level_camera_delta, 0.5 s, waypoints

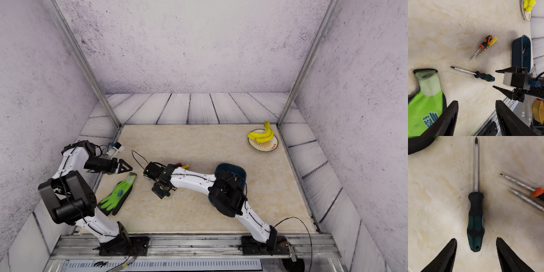R -211 830 375, -29 93 21, 59 0 81, 54. L -380 732 428, 64 74 22, 77 -59 -25, 51. Camera 889, 0 75 66, 100 1 0

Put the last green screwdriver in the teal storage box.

R484547511500501501501 L500500500500500500499
